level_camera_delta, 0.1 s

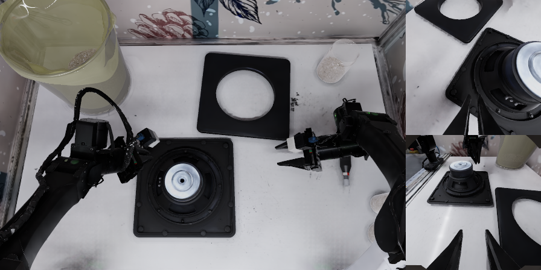R 196 751 187, -88 48 -5, -6 0 100, 41. L -159 764 189, 58 76 28, 48 -4 -88, 13. Camera 848, -1 95 31, 100 1 0

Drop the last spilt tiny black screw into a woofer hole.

R500500500500500500499 L463499514506471504499
